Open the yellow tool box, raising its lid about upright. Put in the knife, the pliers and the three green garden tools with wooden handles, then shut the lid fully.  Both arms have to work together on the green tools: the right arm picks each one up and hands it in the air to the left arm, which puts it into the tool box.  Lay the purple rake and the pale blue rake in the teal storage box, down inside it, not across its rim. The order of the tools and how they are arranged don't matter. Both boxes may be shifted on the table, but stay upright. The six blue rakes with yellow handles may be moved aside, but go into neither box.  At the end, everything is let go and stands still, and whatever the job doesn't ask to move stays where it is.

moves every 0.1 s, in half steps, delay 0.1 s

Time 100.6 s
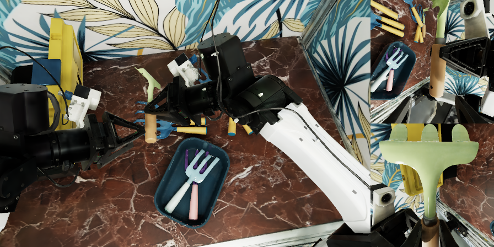C567 R477612304411545499545589498022 L475608290578553533551415514056

R480466497510492514490 L521494523510500497500
R482466495510492514490 L515496522510498499500
R484472496508494511490 L513500524508498499500
R490480499507496509490 L513506524506498499500
R494488501505498505490 L513508524506498501500
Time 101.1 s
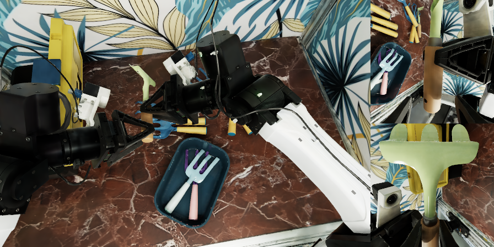C567 R475609304409541498541591502022 L478608291579551534550414512056

R498492502 L513508524506498501500
L509506523506498501500
L503508523
L501508520
L501506520
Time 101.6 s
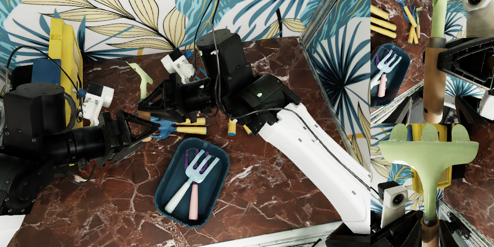C567 R475608304408539498539592504022 L480608291579550534549414512056

L502504516
L500502512
L499498506
L500496502
hold
